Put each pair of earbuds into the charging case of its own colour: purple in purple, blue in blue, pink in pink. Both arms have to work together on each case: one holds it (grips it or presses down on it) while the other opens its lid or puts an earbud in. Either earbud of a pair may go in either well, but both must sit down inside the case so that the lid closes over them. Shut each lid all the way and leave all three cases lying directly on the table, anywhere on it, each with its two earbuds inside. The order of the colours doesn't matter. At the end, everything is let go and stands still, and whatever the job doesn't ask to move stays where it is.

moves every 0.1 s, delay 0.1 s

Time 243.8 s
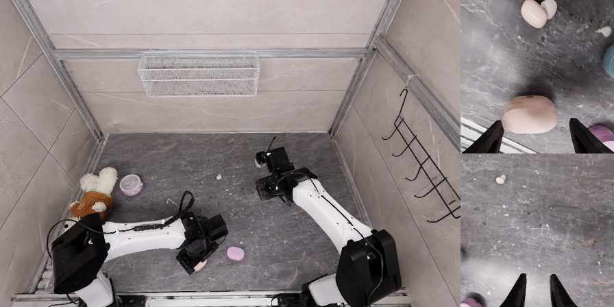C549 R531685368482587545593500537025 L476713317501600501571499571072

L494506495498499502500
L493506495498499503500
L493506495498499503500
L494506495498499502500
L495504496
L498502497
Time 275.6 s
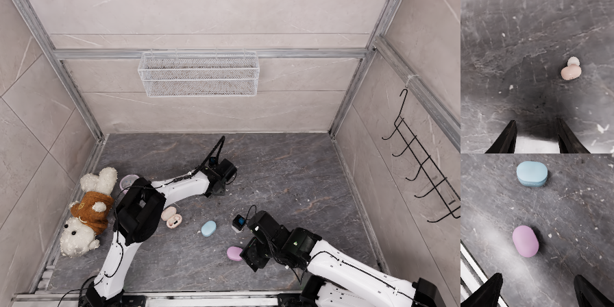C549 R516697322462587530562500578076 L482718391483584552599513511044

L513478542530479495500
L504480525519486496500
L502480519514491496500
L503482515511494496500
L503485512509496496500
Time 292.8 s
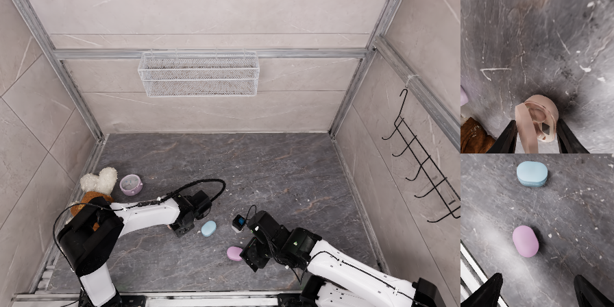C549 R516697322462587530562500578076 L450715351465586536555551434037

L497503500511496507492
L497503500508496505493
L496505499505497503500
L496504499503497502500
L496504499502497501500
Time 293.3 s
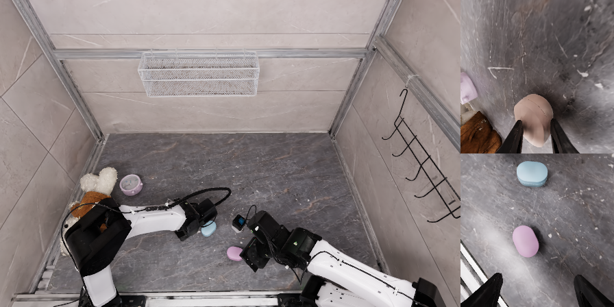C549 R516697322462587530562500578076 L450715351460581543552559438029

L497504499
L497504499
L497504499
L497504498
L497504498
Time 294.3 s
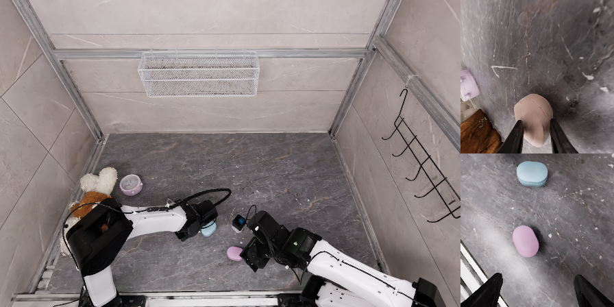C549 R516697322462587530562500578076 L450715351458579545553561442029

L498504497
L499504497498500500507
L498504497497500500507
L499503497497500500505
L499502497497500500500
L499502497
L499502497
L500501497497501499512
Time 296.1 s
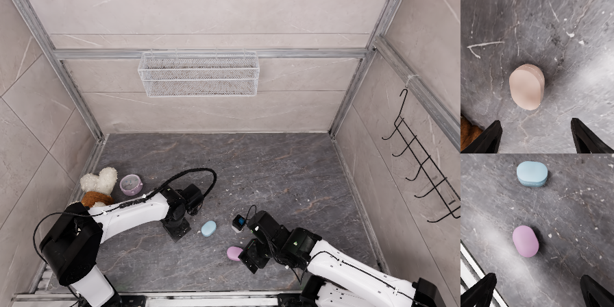C549 R516697322462587530562500578091 L447705342479596516568526431085

L494462482495505492508
L498473493500504495505
L500478501504503497500
L502479507507503497500
L503479510508503498500
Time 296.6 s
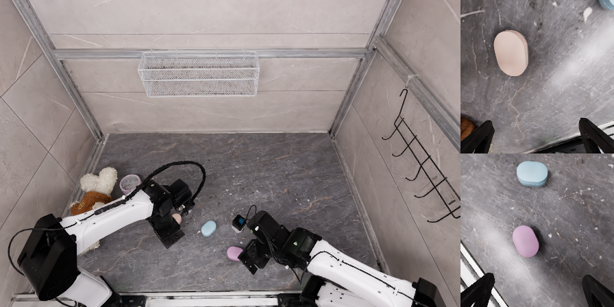C549 R516697322462587530562500578093 L445700335485599505568514428092

L503479511509503498500
L502479512509502498500
R499498501 L502482511509502498500
R499498501 L500488509507501500500
L498495505504501502500
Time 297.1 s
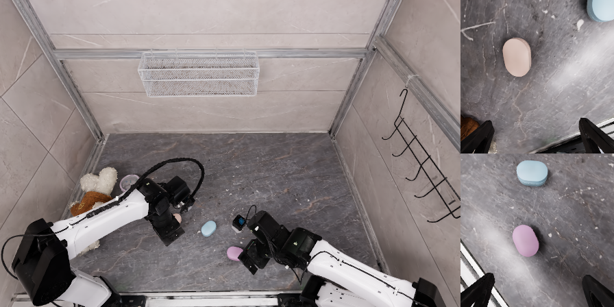C549 R517697322462587530562500578093 L446696336488599510567516427092

L499499503
L499501502
hold
hold
hold
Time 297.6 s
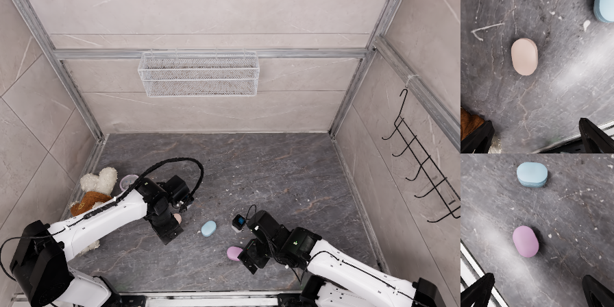C549 R516696322462587530562500578093 L445695337486598513566519428092

hold
hold
hold
hold
hold
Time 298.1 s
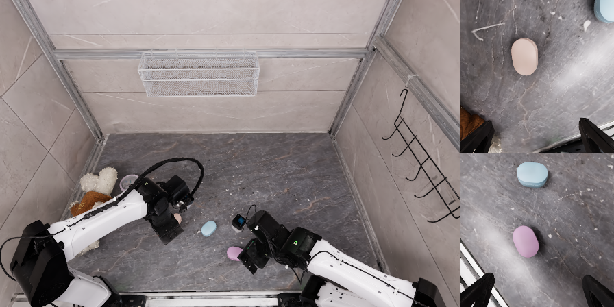C549 R516696322462587530562500578093 L445695337486598513566519428092

hold
hold
hold
hold
hold
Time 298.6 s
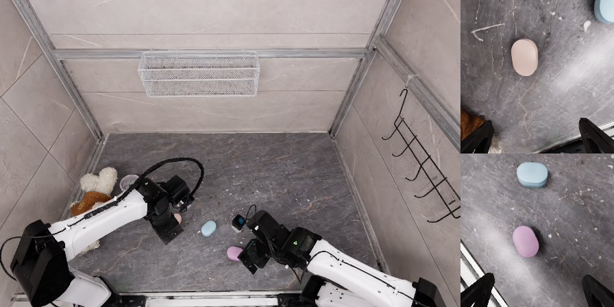C549 R516696322462587530562500578093 L445695337486598513566519428092

hold
hold
hold
hold
hold
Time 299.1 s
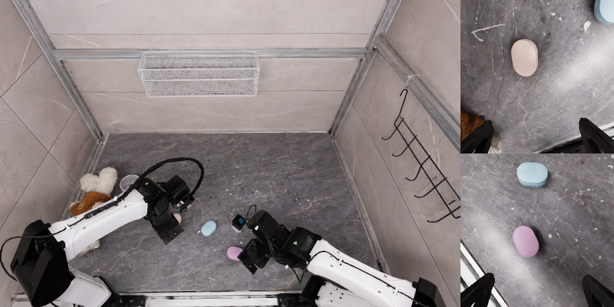C549 R516696322462587530562500578093 L445695338486598513566519428092

done
